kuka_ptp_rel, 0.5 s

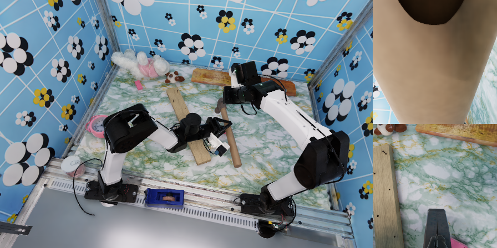R joints 26 87 76 -40 2 14, 373 -130 212, 58 25 -77, 22 -97 -14, 1. L joints -54 112 48 58 11 94, 274 -136 139, 40 -90 -13, -3 14 -99, 35. Camera -193 13 851, 54 2 -84, 8 -100 2

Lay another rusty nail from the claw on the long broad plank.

R: PTP_REL {A1 0.54, A2 -2.52, A3 -0.17, A4 -2.28, A5 0.52, A6 0.49}
R: GRIP(0.0)
L: PTP_REL {A1 0.13, A2 0.15, A3 0.07, A4 0.07, A5 0.16, A6 0.01}
L: GRIP(12.4)
